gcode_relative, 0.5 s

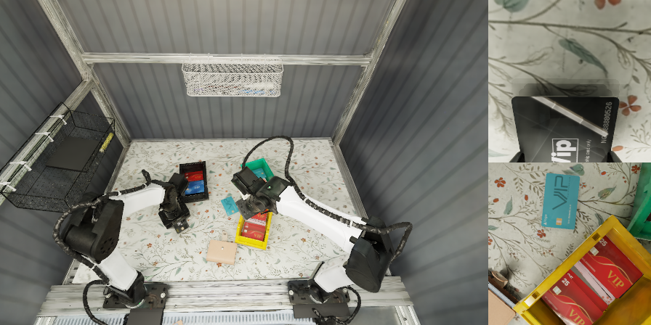R 244 -73 170, 36 20 -91, 50 -87 1, 0. L 260 207 23, 0 0 -100, 56 -83 0, 53. Camera -131 -49 871, 64 -2 -77, -2 -100 0

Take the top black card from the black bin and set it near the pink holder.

T2 G91 G1 X-0.4 Y0.1 Z0.1 A0.0 B0.0 C0.0 S50.9
